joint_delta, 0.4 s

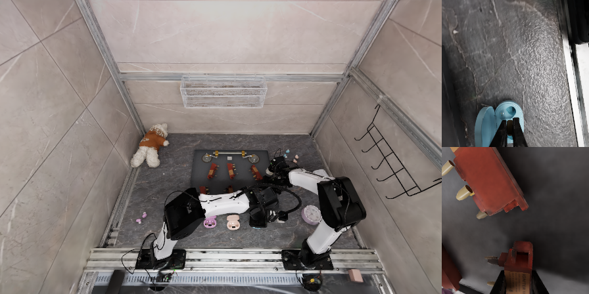R joints 16 100 54 -30 -20 30, 315 -163 33, 14 39 -91, -18 -89 -41, 24. L joints -67 116 85 -40 12 31, 140 -130 70, -7 -38 -92, -98 18 0, 6. Camera -121 62 902, 64 0 -77, 0 -100 1

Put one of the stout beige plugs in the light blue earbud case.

R500500500500500500494 L501497493495496499494
